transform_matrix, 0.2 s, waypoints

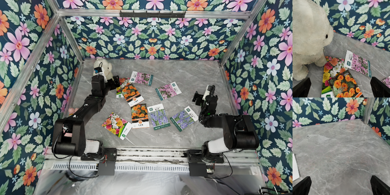R 365 -332 101, 91 -18 -37, -21 -98 -3, 93. L 412 258 186, 90 -14 -42, 4 -92 38, 93. Camera -150 37 948, 50 0 -87, 2 -100 0
right matrix: 0.355 -0.211 0.911 0.365 -0.109 -0.977 -0.184 -0.332 0.928 -0.034 -0.370 0.101; gripper: 0.093
left matrix: 0.443 0.042 0.896 0.412 0.362 -0.922 -0.136 0.258 0.820 0.384 -0.423 0.186; gripper: 0.093

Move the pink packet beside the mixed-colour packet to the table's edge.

right matrix: 0.355 -0.211 0.911 0.368 -0.109 -0.977 -0.184 -0.323 0.928 -0.034 -0.370 0.110; gripper: 0.086
left matrix: 0.482 0.033 0.876 0.420 0.327 -0.934 -0.144 0.253 0.813 0.356 -0.461 0.190; gripper: 0.074
